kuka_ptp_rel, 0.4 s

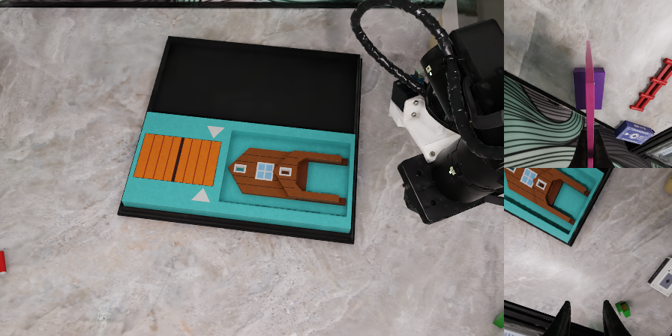R joints 22 78 72 -70 0 0, 253 -199 190, 23 9 -97, 39 -92 1, 29. L joints 24 115 102 -79 -5 75, 337 471 133, -6 6 -100, -78 -63 1, 4. Camera -24 -11 731, 50 1 -87, 1 -100 -1

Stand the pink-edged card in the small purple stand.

R: GRIP(30.3)
L: PTP_REL {A1 -0.08, A2 -0.05, A3 -0.23, A4 0.26, A5 0.00, A6 -0.08}
L: GRIP(0.0)
